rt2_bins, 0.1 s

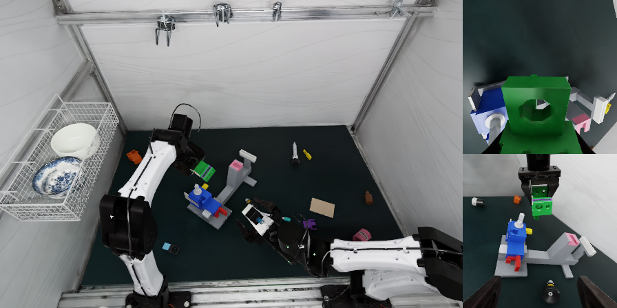R 210 20 192, 77 60 -21, 63 -69 36, 79. L 406 193 183, 34 -21 -92, 68 -62 39, 51. Camera -129 82 875, 64 -2 -77, -4 -100 -1

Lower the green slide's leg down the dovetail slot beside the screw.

0 128 128 128 128 128 128 25 122 121 127 126 131 127 148
